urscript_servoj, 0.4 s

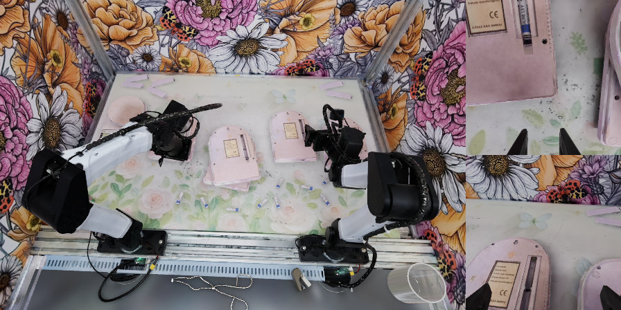R joints -4 90 21 50 -14 -1, 388 -289 115, 94 19 -30, 18 -98 -5, 93. L joints -28 81 54 -46 -6 -17, 269 182 103, 30 -4 -95, -16 -99 -1, 27. Camera -167 -12 842, 51 2 -86, 4 -100 0
servoj([-0.0696, 1.5633, 0.3605, 0.8798, -0.2466, -0.0203]) # right
rq_move(0) # right
servoj([-0.4858, 1.4211, 0.9476, -0.7952, -0.0992, -0.3006]) # left
rq_move(180) # left

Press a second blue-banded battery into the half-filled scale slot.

servoj([-0.5875, 1.3006, 0.8347, -0.9304, -0.0673, -0.3718]) # left
rq_move(179) # left
